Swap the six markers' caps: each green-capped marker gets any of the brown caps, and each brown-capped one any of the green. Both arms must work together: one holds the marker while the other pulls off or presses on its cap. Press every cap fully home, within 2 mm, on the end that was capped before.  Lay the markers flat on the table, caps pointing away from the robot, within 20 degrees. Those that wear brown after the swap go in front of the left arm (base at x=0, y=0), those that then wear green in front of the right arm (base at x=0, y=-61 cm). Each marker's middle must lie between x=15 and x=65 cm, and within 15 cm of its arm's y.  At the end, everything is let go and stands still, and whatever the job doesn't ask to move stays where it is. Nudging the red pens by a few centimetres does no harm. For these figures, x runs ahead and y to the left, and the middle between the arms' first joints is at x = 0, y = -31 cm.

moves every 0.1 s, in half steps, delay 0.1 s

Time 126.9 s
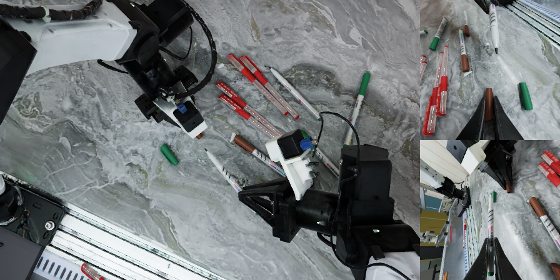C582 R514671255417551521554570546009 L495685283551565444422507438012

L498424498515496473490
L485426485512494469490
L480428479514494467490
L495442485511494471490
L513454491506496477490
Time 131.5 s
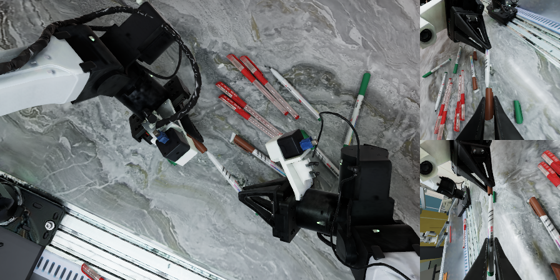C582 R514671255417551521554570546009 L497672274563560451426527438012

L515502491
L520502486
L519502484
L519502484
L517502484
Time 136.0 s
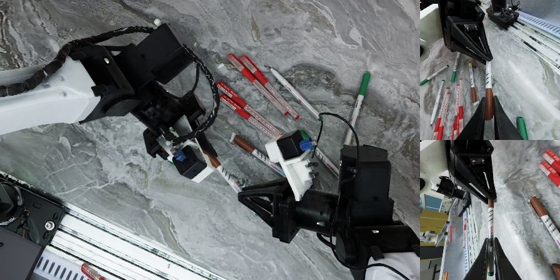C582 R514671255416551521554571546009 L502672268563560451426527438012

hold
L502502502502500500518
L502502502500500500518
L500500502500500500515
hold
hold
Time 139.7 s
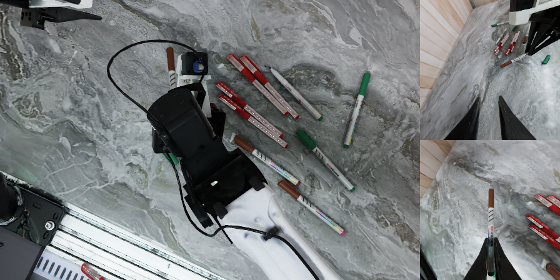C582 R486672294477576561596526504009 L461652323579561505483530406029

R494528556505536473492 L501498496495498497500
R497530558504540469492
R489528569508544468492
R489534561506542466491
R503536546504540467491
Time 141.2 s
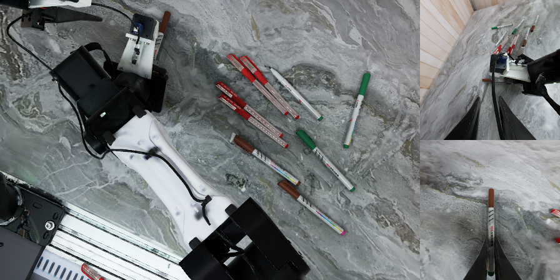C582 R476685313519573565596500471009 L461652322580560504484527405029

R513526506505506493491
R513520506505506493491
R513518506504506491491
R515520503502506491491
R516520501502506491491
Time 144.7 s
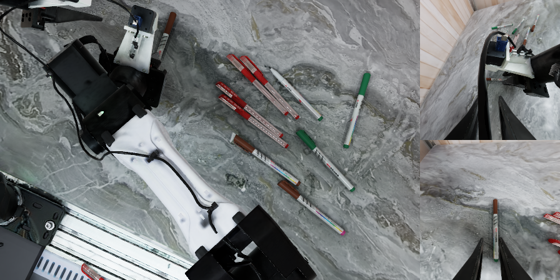C582 R475676314518570570595506469024 L461652322580560504484528405029

R526416485513488506500
R540420474513482504500
R538420474518478507500
R548426473520474506500
R554432471520472506500
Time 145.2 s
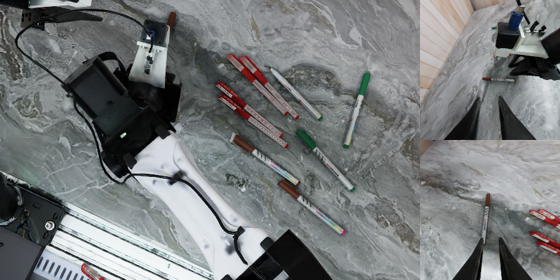C582 R483674305511572568598504480024 L461652322580560504484528405029

R553434469520468506500
R549434470522468508500
R533432481522472508500
R533436479522472508500
R536440475522470508500
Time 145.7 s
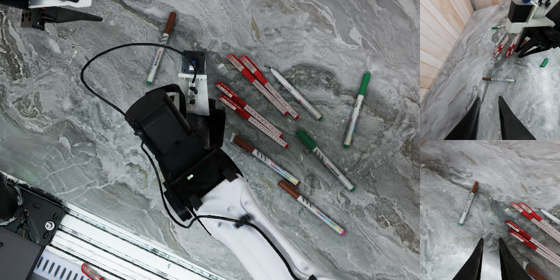C582 R495673295499573569600504497024 L461652322580560504484528405029

R548448464519470504500
R551446466519468504500
R549446466522466506500
R550452462519464504500
R534454473519470504500
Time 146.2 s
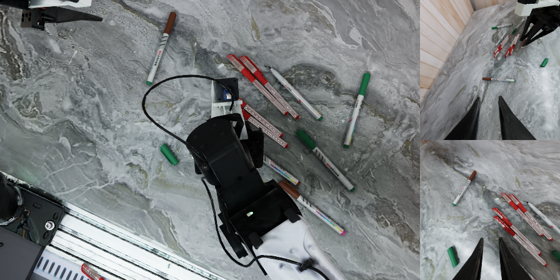C582 R509674283487574566599505515024 L461652322580560504484528405029

R532454474519470503500
R535460469519468503500
R551466456518466501500
R539466468518472501500
R534466467518468501506
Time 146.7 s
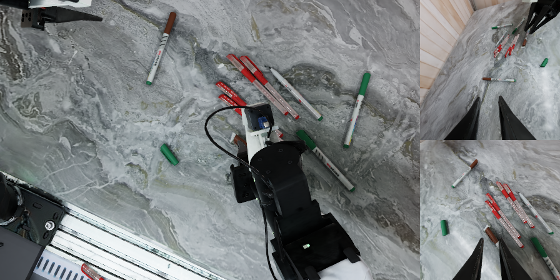C582 R520673274477573564595505529024 L461652322580560504484528405029

R538472462516466501506
R553480449516464499500
R535480461514470497500
R530484456514466497500
R535490450511462496500
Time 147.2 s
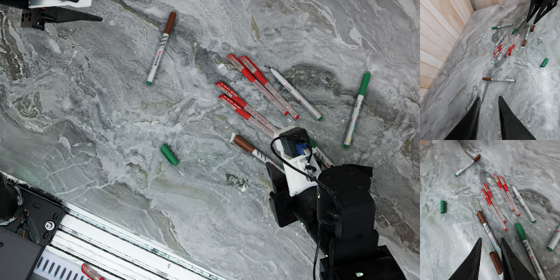C582 R528672267466571561590505544030 L461652322580560504484528405029

R539494448509466496500
R540494443509464496506
R537498436509458496506
R540502433509458496505
R536502432509458494500
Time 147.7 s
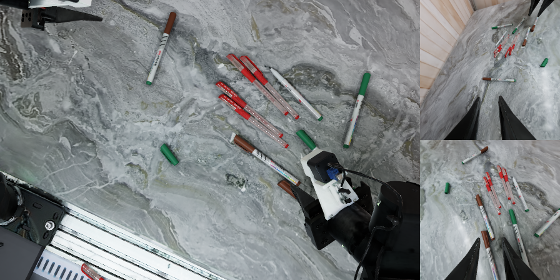C582 R540673259460572557584505554036 L461652322580560504484528405029

R526502434509456496500
R525500438509458496500
R522496445511458496500
R522492453511460496500
R512506465513464495505
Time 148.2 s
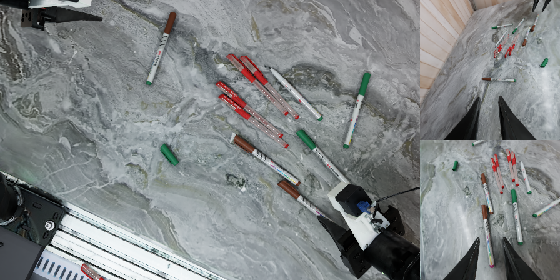C582 R551676247451573548573504568037 L461652322580560504484528405029

R503522473514468497505
R493520483512476498500
R488522492512484498500
R485520499512490498500
R486524501510492498500
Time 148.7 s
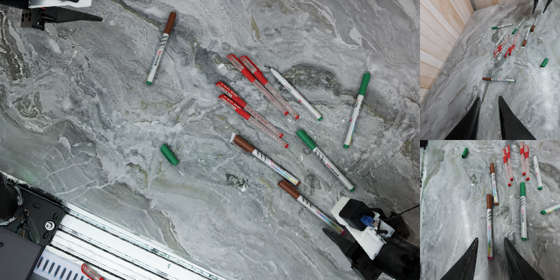C582 R552682244446573543565503576041 L461652322580560504484528405029

R489520504510494498500
R491516506512496498500
R493514503510496498500
R493512503508496500500
R492512502508496500500
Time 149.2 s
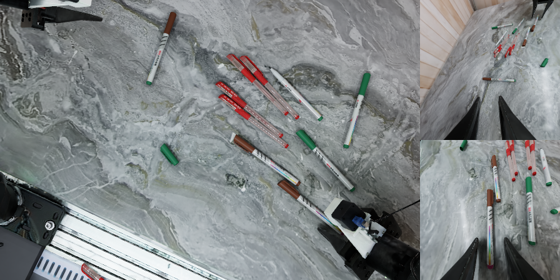C582 R551686245446573543564502576041 L461652322580560504484528405029

R492512500508496500500
R491506498508498498500
R493506493
R494506491
R494506489
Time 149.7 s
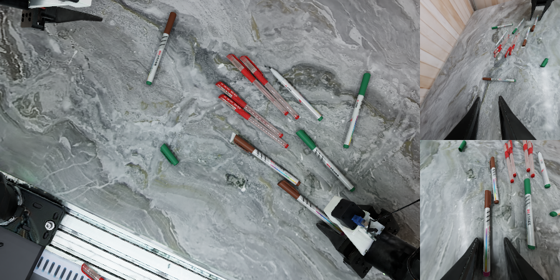C582 R551687246445570546564500577041 L461652322580560504484528405029

R494506489
R494506489
R494506489
R496506489
R498506490
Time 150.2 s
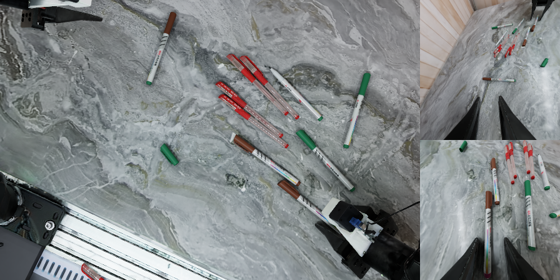C582 R551687246446570547564498577041 L461652322580560504484528405029

R498506490
R498506490
R498506490
R498506492
R498504492
R498504492
R498504492
R498504492
R499504494
R499504494
R499504494
R499504494
R499504494
R499504494
R499504494
R499508494
R499510494
R499510494
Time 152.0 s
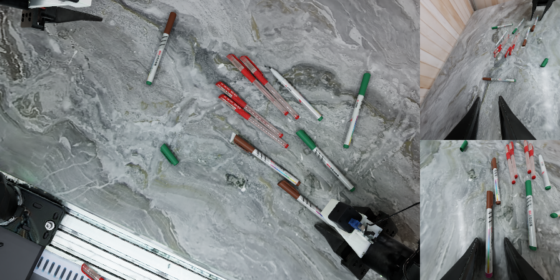C582 R550687246446570547564498577041 L461652322580560504484528405029

R499510494
R499510494496500501460
R499510494496500501460
R506510501500500498479
R509510502499500496492
R509510502499500496492
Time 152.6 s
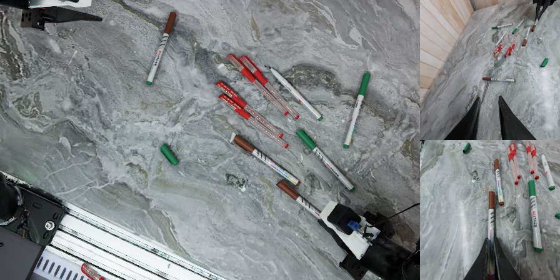C582 R549687245444569546563500578009 L461652322580560504484528405029

R509510502499500494492
R509510502
R509510502
R514496510506500491492
R518482519513500485492
R521474523519500482492
R521468526523502483492
R517448527511504496492
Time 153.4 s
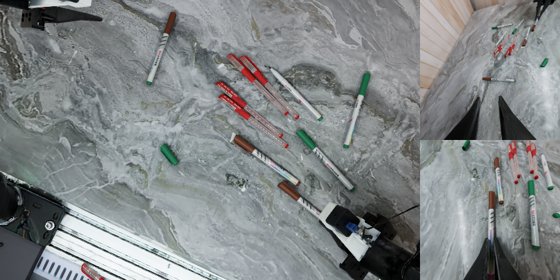C582 R550686244448571547563495577009 L461652322580560504484528405029

R512430528500504510492
R486416535488506525492 L515506481500508500500
R463410542484510534492 L531514459500518500500
R444422537482510536492 L545520438500526500500
R442430536482514536492 L555524426500532500500
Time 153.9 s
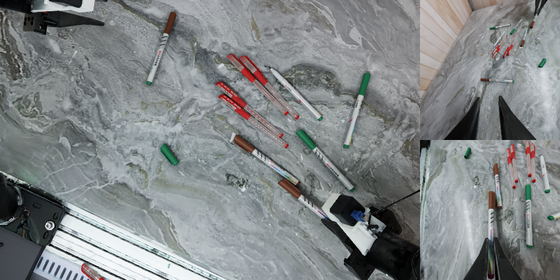C582 R546680245443574536564512576009 L464654318580561499479526406029

R445430543486516535492 L557522426502534500500
R464436548499514529492 L540514452504524499500
R463436552501514528492 L538514454504522497505
R455436553502514532492 L543516447504524497505
R443434556499512535492 L552522433504530497500
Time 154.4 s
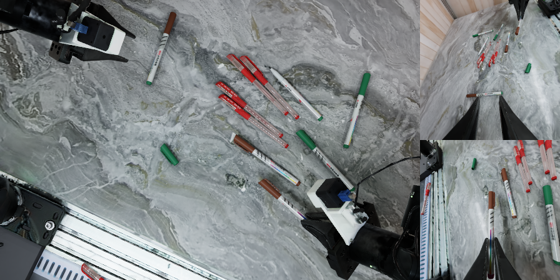C582 R538677245438573527566532568009 L473658306578561485463526411033

R458436557506510531492 L543516447504524497500
R457440561506510533492 L540514452504524497500
R451444562504510534492 L545516449504526497500
R439444563503510538492 L553522435502530500500
R451442562508508533492 L541522447500524500500
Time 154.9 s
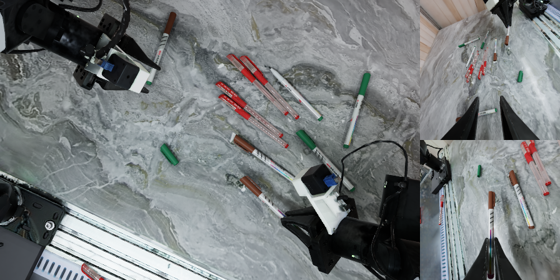C582 R529677245431570520566548558009 L482660294574560471447528420033

R451444564509510535492 L537526450498522500500
R447448563507510535492 L541532447498522502500
R437450563503510538492 L550538433496528503500
R448448559509506535492 L539532448496520503500
R450450556507508535492 L538532454496518503505
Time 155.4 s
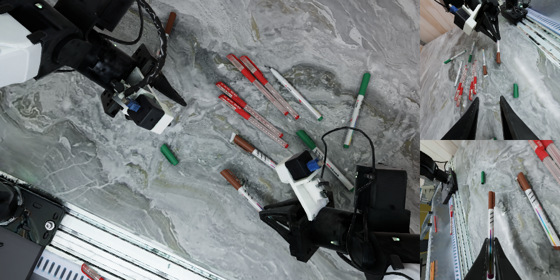C582 R521677248426565517564561547009 L491664282568560459433529432033

R449452554507506535492 L538532454497518505505
R447452551507504535492 L538534452497518505500
R460452544510502531492 L534534457497512505500
R471448540515502528492 L531528472
R479448537519500525492 L526528477
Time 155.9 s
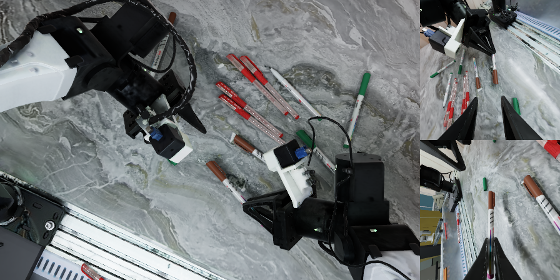C582 R516678251422561516562568539009 L496667274564560452427529438037

R482450532521496523492 L521528482
R482450532522494520492 L517526484
R482450532522494520492 L518524486
R483454530520494519492 L515526485
R487460527517496515492 L515526483
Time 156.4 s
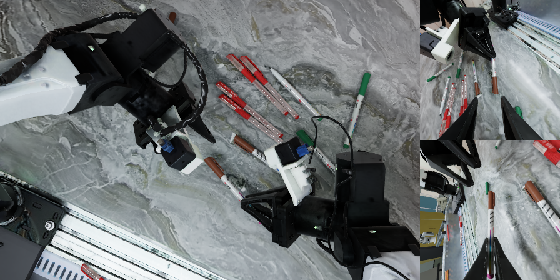C582 R515676252419556518558571541009 L500669271564560452427529438037

R492468522514496510492 L513528483
R496480513509498506492 L513524485
R499490506 L510522490
L507518495
L503518495
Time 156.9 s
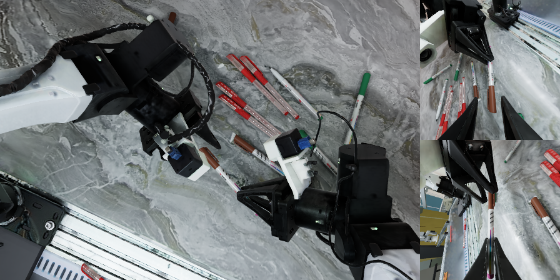C582 R513671255416550520553571546009 L502671269564560453427529438037

L501518494
L500518492
L500518492
L501516494
L502508498
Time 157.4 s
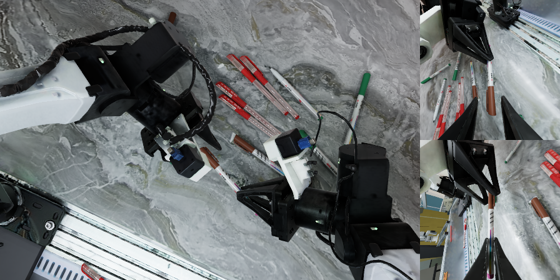C582 R513671255416550520553571546009 L502672269563561452427527438037

hold
hold
hold
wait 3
L500498498500500500483
L501496496500500500483
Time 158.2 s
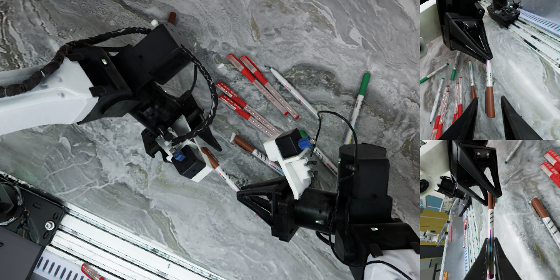C582 R513671255416550520553571546009 L502673269563561452427526437030

L501496496500500500470
L500496498500500500479
L500496498500500498488
L500496500502500498488
L500496500502500498488
L500496498
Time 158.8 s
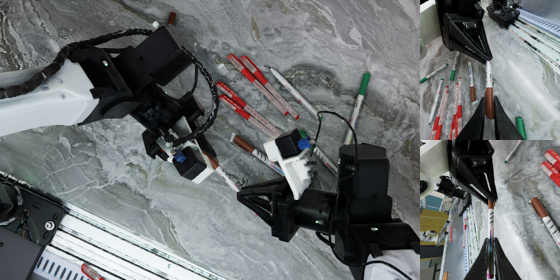C582 R513671255416551520554571546009 L502673268563561452426526438013

L500496498
R503504481487502498492 L492502514505494507490
R505508464475502497492 L485506527513488514490
R507512452465502497492 L479508541516484519490
R509516441456504496492 L474510554519478525490
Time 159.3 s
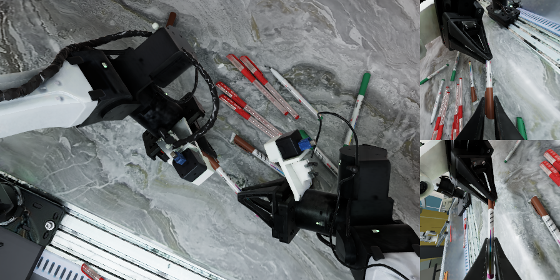C582 R514670254417552520554571545009 L502672268563562453427528438013

R510522433452504495492 L469516563520476529490
R512528424446504494492 L467522571522474532490
R511536420444504494492 L466528576524472532490
R512540416440504495492 L462532579527472534490
R512544416442506495492 L464534578526472532490
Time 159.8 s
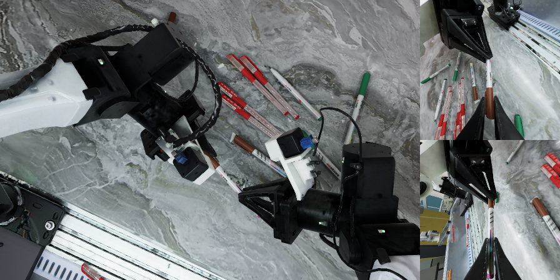C582 R514668254417552519555571545009 L502670268562563453427526437013

R512544416442506495492 L464536578526472530490
R513546418442506495492 L462536580528474529490
R511546419442506495492 L461536583528474527490
R508544437455504496492 L455534582524482520490
R505542454467504498492 L450530581519490513490
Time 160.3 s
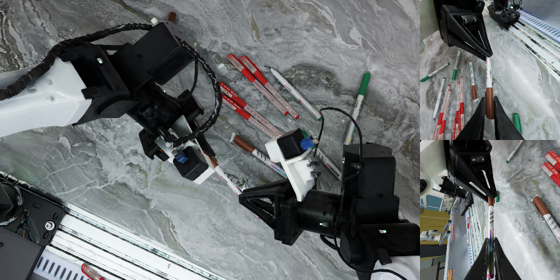C582 R514668254417553518555571545009 L501669269562564454427525436013

R502540469478502500492 L445530576513496506490
R495532487493500503492 L452524556506506499490
R491514518511498504492 L474510511494518489490
R490500534522498506492 L484498491485520485490
R493500526515498505492 L494504491475514495490
